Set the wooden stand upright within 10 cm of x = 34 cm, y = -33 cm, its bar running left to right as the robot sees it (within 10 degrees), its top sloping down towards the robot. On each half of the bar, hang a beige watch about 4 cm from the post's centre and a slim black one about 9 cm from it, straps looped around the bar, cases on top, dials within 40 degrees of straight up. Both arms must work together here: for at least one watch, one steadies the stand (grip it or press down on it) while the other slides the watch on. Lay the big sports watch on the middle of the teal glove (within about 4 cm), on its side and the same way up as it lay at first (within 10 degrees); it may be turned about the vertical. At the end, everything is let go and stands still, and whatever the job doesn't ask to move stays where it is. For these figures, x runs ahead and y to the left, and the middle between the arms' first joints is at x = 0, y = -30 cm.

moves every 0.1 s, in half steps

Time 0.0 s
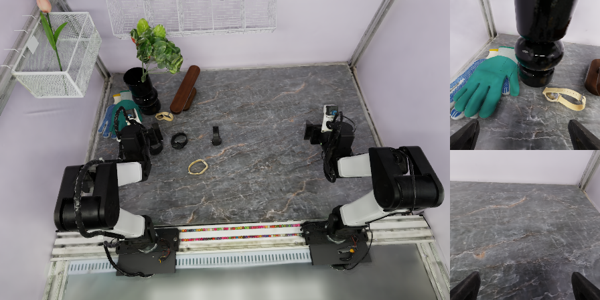C562 R584694377504539592600494499091 L418691373475539589596500527091

L514500507500508504484
L529498510499518507484
L563496525499538516491
L595494541499558525500
L613490551501568530500
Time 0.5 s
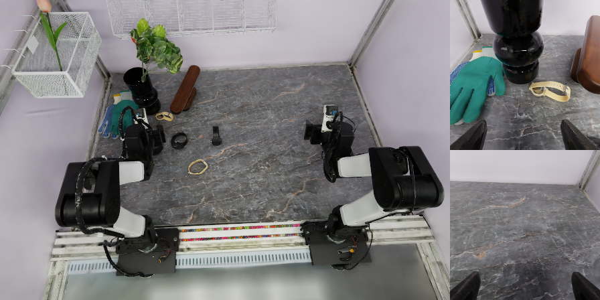C562 R584694377504539592600494499091 L424693374484541590599505515076

L613480557508572531500
L597476551511562528500
L584476546512554525500
L562476537513540518500
L546476531513530514500
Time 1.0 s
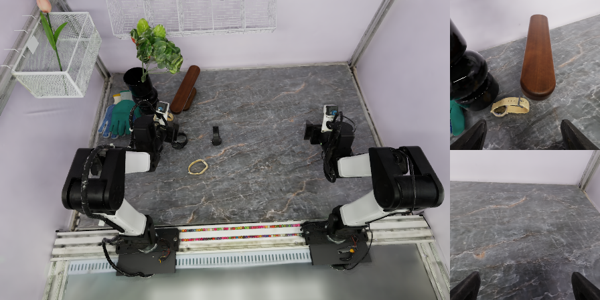C562 R584694377504539592600494499091 L441693381512541591596520479076

L530478521511520508500
L521478517512514506500
L514476515511508504500
L512478516510506502500
L511478515510506502500
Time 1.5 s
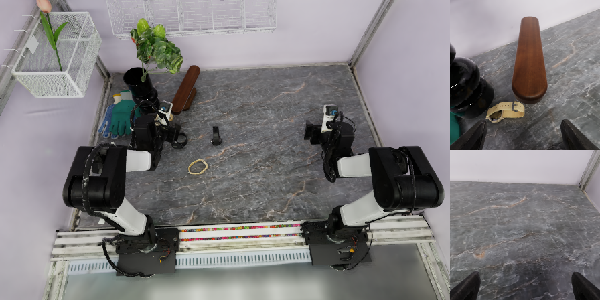C562 R584694377504539592600494499091 L443693382515540590594523474076

L510478515509506500500
L509480514509504500500
L506486508506502499500
L504494505
hold
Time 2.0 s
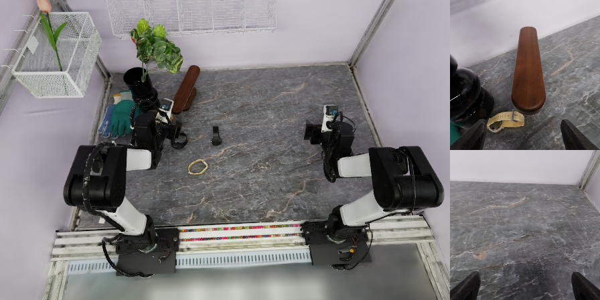C562 R584694377504539592600494499091 L445690384517537591593524473076

hold
hold
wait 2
L502504508
L504508518
L510518540
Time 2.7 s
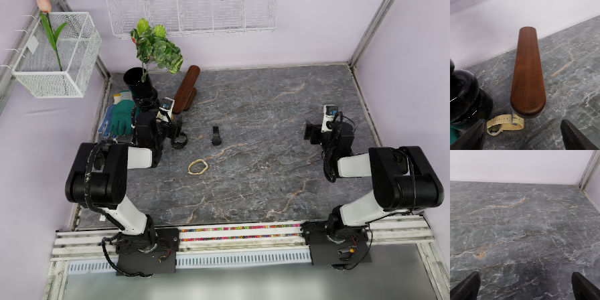C562 R584694377504539592600494499091 L445691386518537591593524472076

L513524556500500500500
L515524564
L514522562
L511516550501498502500
L506514541
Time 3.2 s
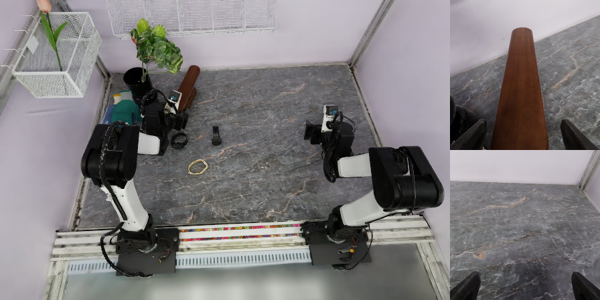C562 R584694377504539592600494499091 L450696398520537591592524470076

L500512529
L498512519
L494510507
L495508503
L493506499
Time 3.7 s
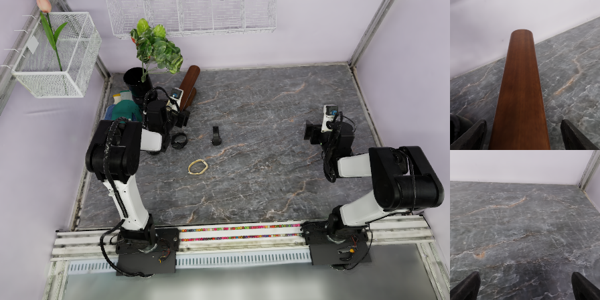C562 R584694377504539592600494499091 L451697401520536591592524470076

L493506499
L493506499
L494506501
L496506500
L496506500
L497506499
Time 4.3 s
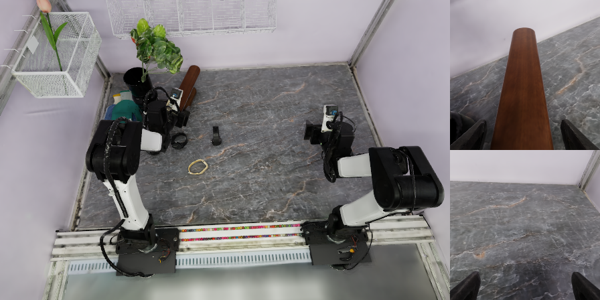C562 R584694377504539592600494499091 L450697401519537591592525471076

L499504498
hold
hold
hold
R525500501 L500502500499502498460
R550502503 L502502499499502498460
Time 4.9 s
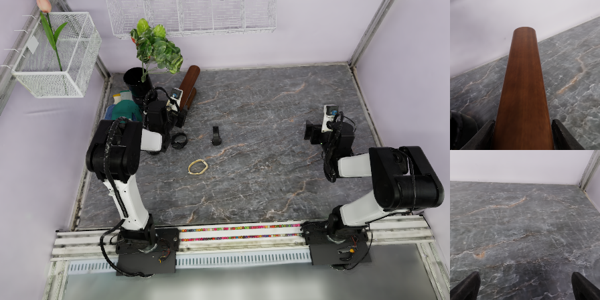C562 R586694377504539592600494498091 L450697401518537591593525471054

R559500503 L500502500499500498460
R548500504 L499502498499500498460
R516496506502492499500 L499484498499500498460
R497494508502490499500 L499466498499500498460
R491492509502492499500 L499468498
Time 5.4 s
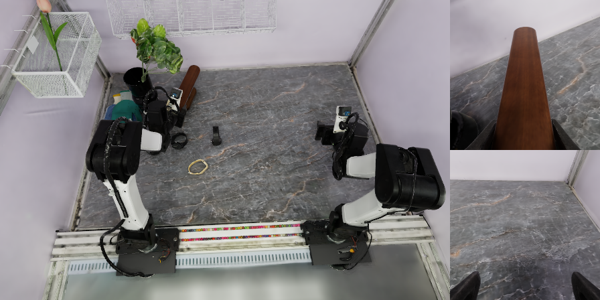C562 R595695376506540591600494496091 L450697401518537591593525472051

R494492510502494499500 L499470498
R495492509 L499472498
R495490509 L500472500
R497490508 L500472500
R499492507 L500474500
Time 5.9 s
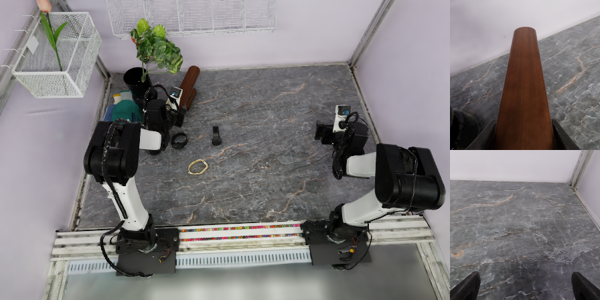C562 R594694377504540592600494498091 L450696401518540590593524471051

R500496504 L501476502
L502478504506502499490
L501480506506502499490
L502480508509502500490
L503480507509502500490
L503482507508502498490
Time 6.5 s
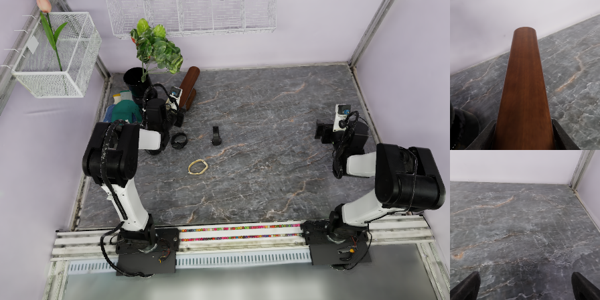C562 R594694378504539592600494498091 L450696400518541590593523471051

L503482507508502498490
L503482507507502501490
L501482506507500501490
L499482507507500501490
L499482507507498501490
L499482507507500501490
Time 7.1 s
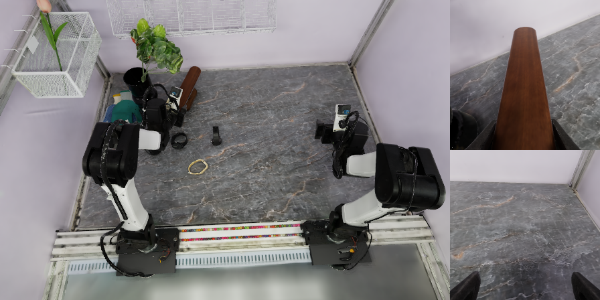C562 R594694378504540592600494498091 L450696400519540590593523470051

L499484507507500501490
L496486506
L499490503
L498496501
hold
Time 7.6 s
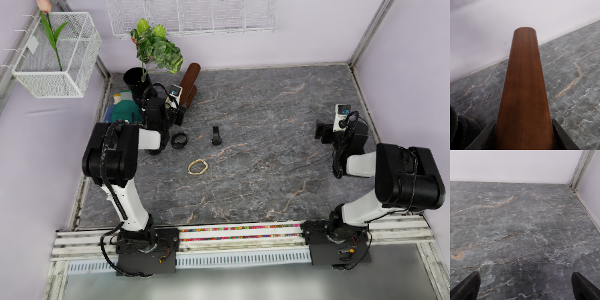C562 R594694378504540592600494498091 L450693401519537591592524470051

hold
L499504498
L499506498
L514500493498506501490
L529496486498512501490
L563486470501528502490
L595482453500544504490
L623486437498558505490
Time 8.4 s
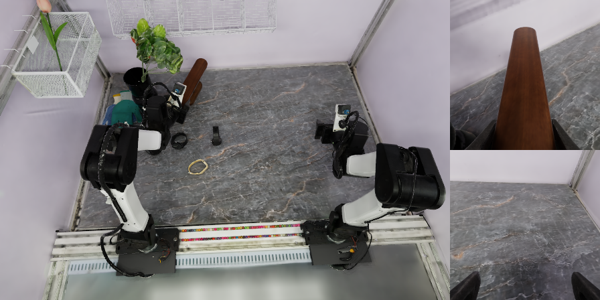C562 R594694378504539592600494498091 L458686400529532590588528462051

L634498427494566507490
L631514422492570506490
L625524418488570508490
L619528410488570508490
L617526402488570508490
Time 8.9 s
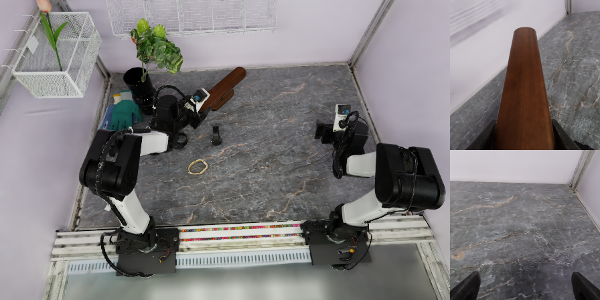C562 R594694378504539592600494498091 L481682389561531573566532432051

L610530392487572506490
L604538384485572505490
L593550378480570505490
L584560374476568505490
L570560378476562505490
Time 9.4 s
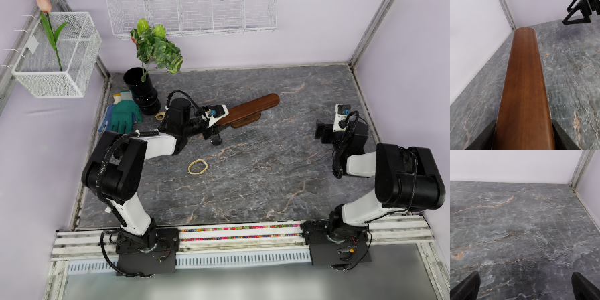C562 R594694378504539592600494498091 L499684372584533544533533412051

L560558383475558503490
L546554396477548502490
L535552406477542502490
L522552421475534503490
L514552431473526504490
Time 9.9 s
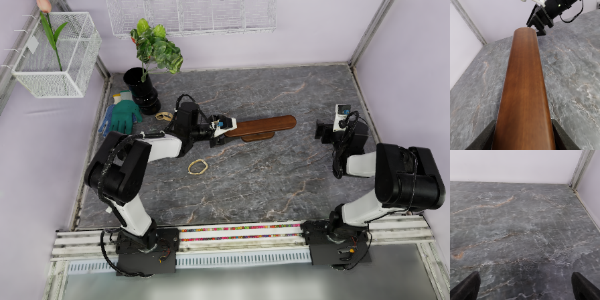C562 R594694378504539592600494498091 L508685360591532524513534407051

L506552444474520506490
L504550452474516506490
L502550457474514506490
L503548459474512506490
L503548459473510504490
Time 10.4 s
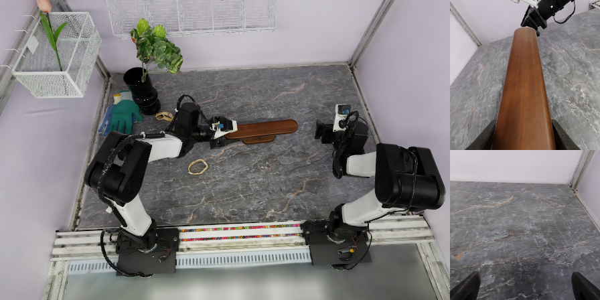C562 R594694378504539592600494498091 L508685359592533521510533406051

L502548462473510504490
L501546464476510505490
L497544470478506506490
L496536478482502504490
L496522486490500502490
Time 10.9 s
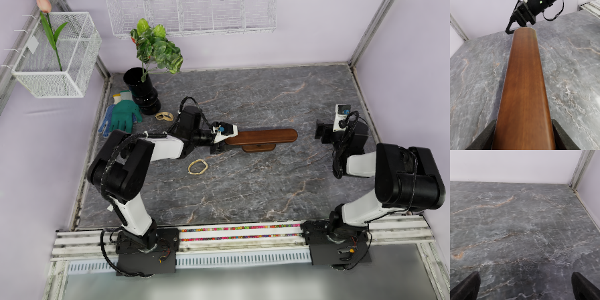C562 R594694378504539592600494498091 L508690354592536514505524403051

L499508494
hold
L501496502
L501496502
L501496502
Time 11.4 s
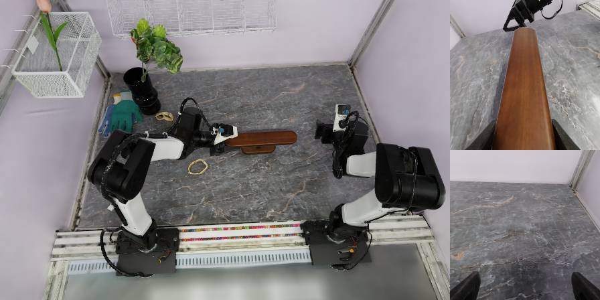C562 R594694378504539592600494498091 L508691353592537513505522403051

L499496503
L499496503
L501496502
hold
L501496502
L501496502
L501496502
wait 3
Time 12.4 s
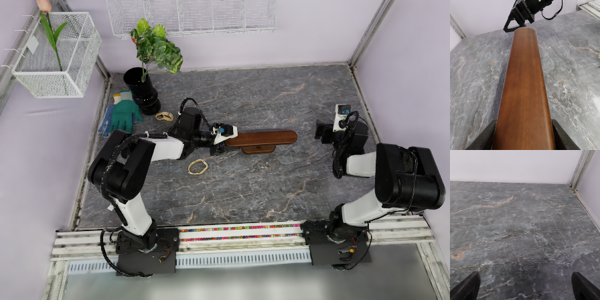C562 R594694378504539592600494498091 L508691353592536514505523403051

hold
L498504501
L498510501
L498522501
L501532502
L499536503
L499536503
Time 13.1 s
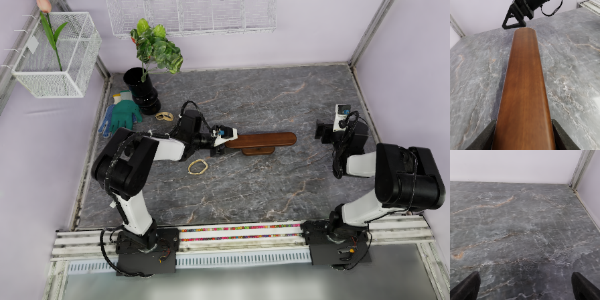C562 R594694378504539592600494498091 L508695353592536514505523403051

L499526503
L500518504
L499512503
L499510503
L498510501
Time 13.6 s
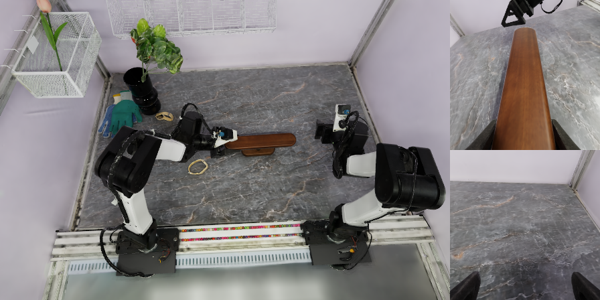C562 R594694378504539592600494498091 L508696354592536514506524403051

L498510501
L498512501
L498510501
L500506500
hold
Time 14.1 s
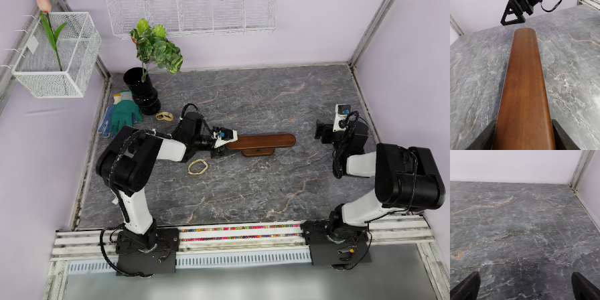C562 R594694378504539592600494498091 L508697354592536514505523403051

hold
L498502501498500501526
L498502501498500501526
L498502501498500501523
L496508502
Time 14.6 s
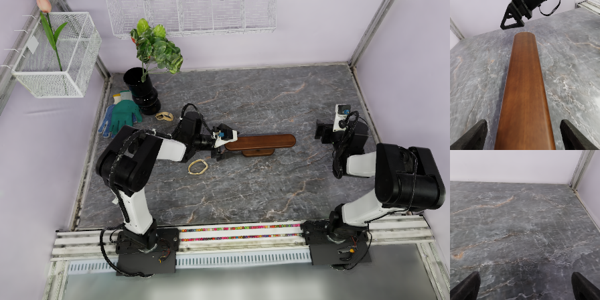C562 R594694378504539592600494498091 L509696353593534513504524403075

L496510502495498504500
L496510502495498504500
L482504500497498504500
L469498499
L443484496497496504500
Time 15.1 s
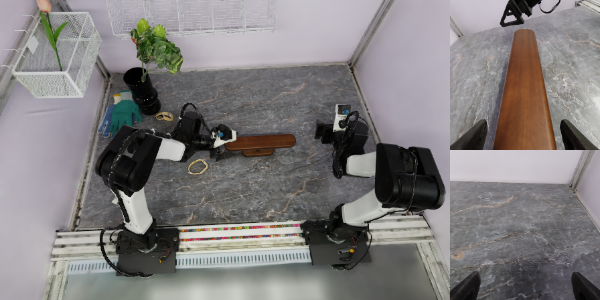C562 R594694378504539592600494498091 L507697354593536513505523403075

L424470494495496504500
L422462484486488504500
L431468475475480508500
L438486463453462513500
L437498461435446518500
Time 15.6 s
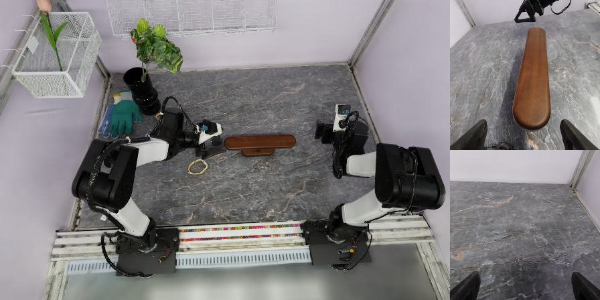C562 R594694378504539592600494498091 L495690354590539520514518403075

L436506464423428524500
L434514469415416525500
L439526469412412524500
L442536466414412523500
L443536465418410523500
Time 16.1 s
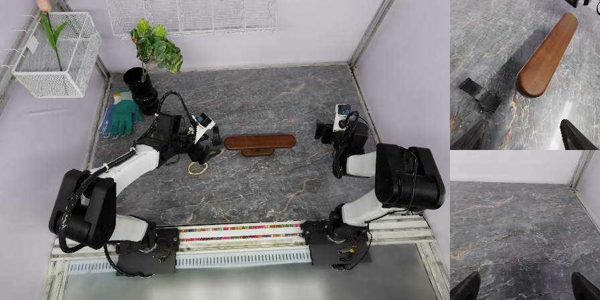C562 R594694378504539592600494498091 L486689348571562533557477421075

L442526470426410522500
L441512475433408523500
L439508474438406523500
L437508470440406524500
L435510467441404526500
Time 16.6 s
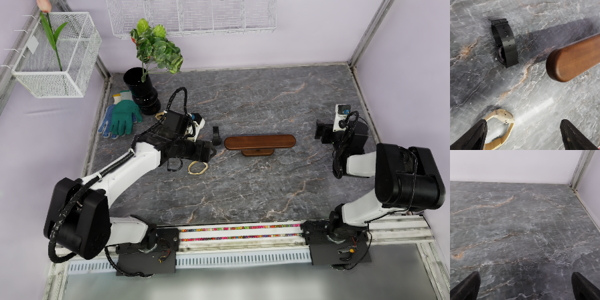C562 R594694378504539592600494498091 L479690343545583533589463471075

L434510463442404527500
L435510462443404529500
L436518458441406530500
L434522454442406532500
L437520452449414533500
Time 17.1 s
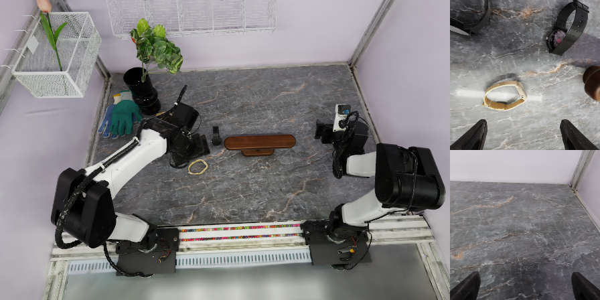C562 R594694378504539592600494498091 L473691340523595521593472525075

L443514454454422533500
L451508457461434530500
L455506462469444528500
L460504466476458525500
L464502471482470522500
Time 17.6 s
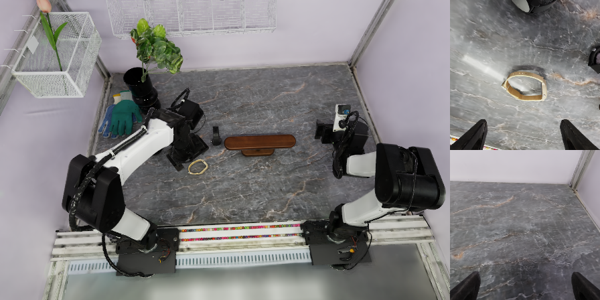C562 R594694378504539592600494498091 L468692336508600505577491563075

L469500477487482519500
L474500482492488515500
L475500485493492514500
L478500486495494513500
L478500486495496513500
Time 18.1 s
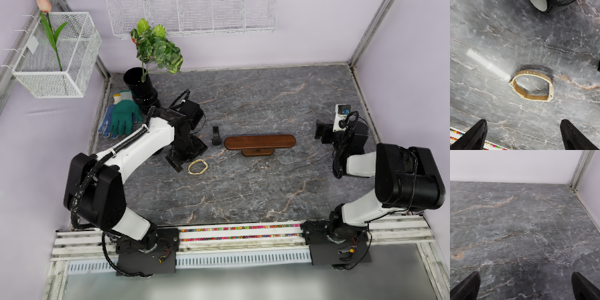C562 R594694378504539592600494498091 L467692335504600502573496568075

L481500489497498512500
L488500493497500508500
L492500497
hold
hold
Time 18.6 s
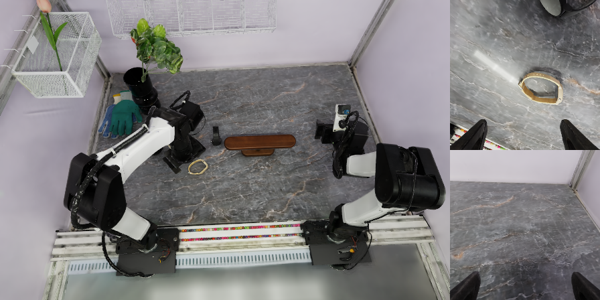C562 R594694378504539592600494498091 L465692333500600500573500568075

hold
hold
L502510499502500499464
L502518499502500499464
L502538499502500499481
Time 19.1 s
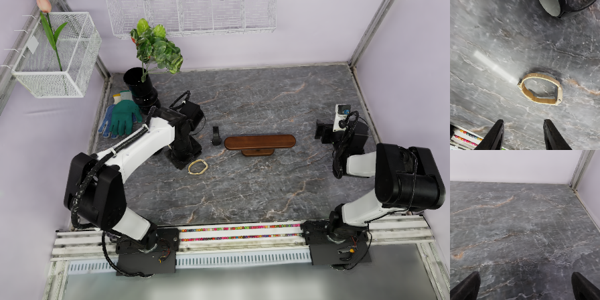C562 R594694378504539592600494498091 L465693334500600501573500568040

L503560496
L502572495
L505576497
L508568503
L510560506505498497500
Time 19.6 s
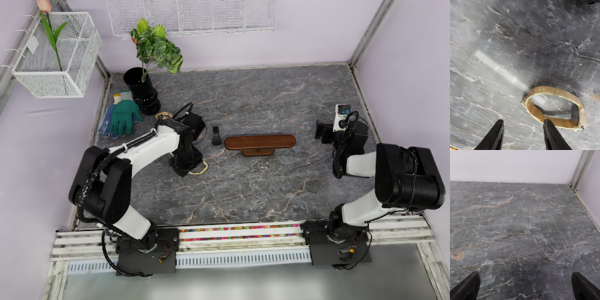C562 R594694378504539592600494498091 L464705332499600498573502568040

L510550506505498497500
L509542505505498497500
L505532502
L504526500
L502518499
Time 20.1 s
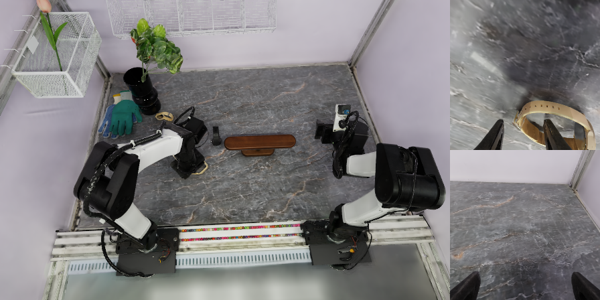C562 R594694378504539592600494498091 L465711333499600500573500569040

L501514497
L500512496
L499512494
L498512492
L498512492
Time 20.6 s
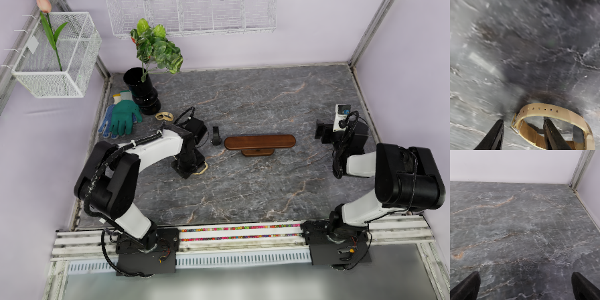C562 R594694378504539592600494498091 L465711333500600501573500569040

L499508494
L501504497
hold
hold
hold
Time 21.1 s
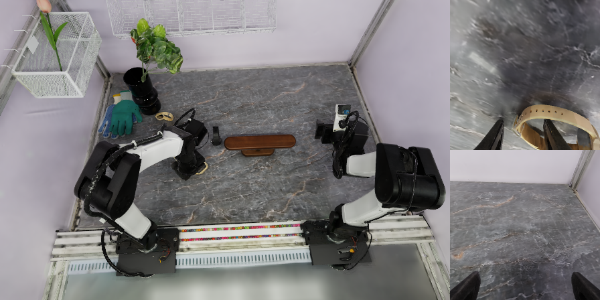C562 R594694378504539592600494498091 L465712332500600501572500569040

hold
hold
R483496497500494509471 L500500500500500500461
R467492496499488516471 L500500500500500500461
R429484485492476535484 L499500498500500500483
R392472478486464551500 L498502496498500501493
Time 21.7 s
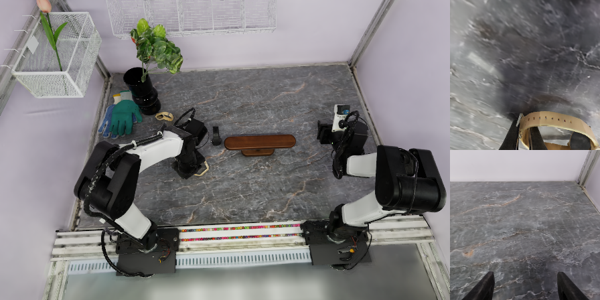C562 R589693377496541591600502504063 L466712333500600502572499569009

R366460471481456562500 L497492495498500501493
R358460466474452570500 L497480495498500501493
R354468459463452571500 L501452502497502499493
R353472452457450572500 L506422508499504498493
R353468448450450568500 L523390529500514491493
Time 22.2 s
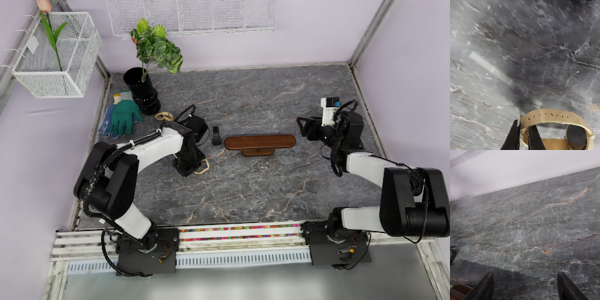C562 R567684373460542581590536526063 L466709333500600501572500569007

R358462444448450567500 L536374543500522487495
R360458438442450563500 L544366550500528482495
R361456436441448561500 L544374546499532483495
R362458433434448558500 L536400529493532486495
R365464431430446553500 L527416520492530488495
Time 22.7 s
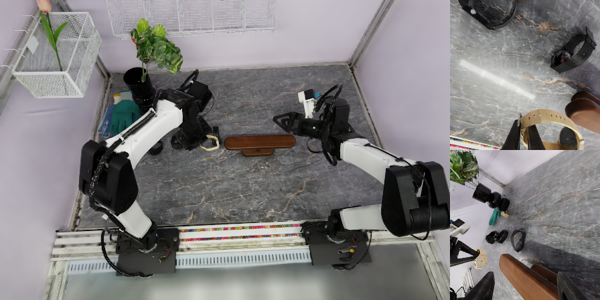C562 R538675365421539547556576532063 L476683347510599507582488557006

R373464432430446549500 L521432512494524487495
R378458434433446545500 L517440512497520488495
R393458438438450538500 L510454506498516490495
R406456443445452533500 L509466505498512492495
R426460451454458524500 L504478500497508493495
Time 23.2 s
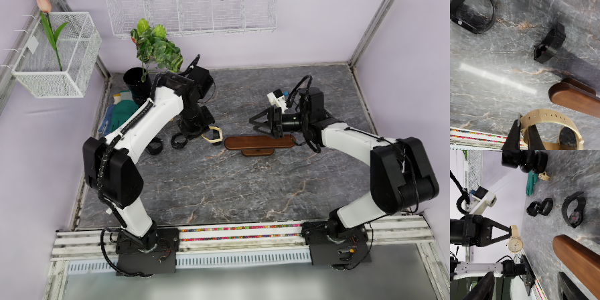C562 R517668357404527509528595515063 L479675350514599506586485549006

R439464456461464521500 L503484501497506493495
R459472464471472514500 L504486503499504494495
R472480469478478510500 L502486504499504494495
R483484479486486507500 L503486505501502493495
R490488485491490504500 L503486505501502493495
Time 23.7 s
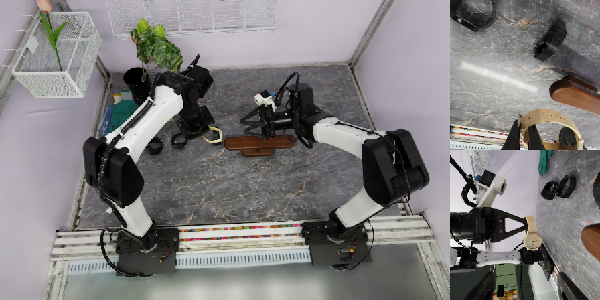C562 R510665353402521494521598504063 L479674350514599504587485548006

R494492487493492503500 L503488505
R495492489495492504500 L502492504
R495492489497492504500 L503496501
R493494490497494504500
R494494492499494503500
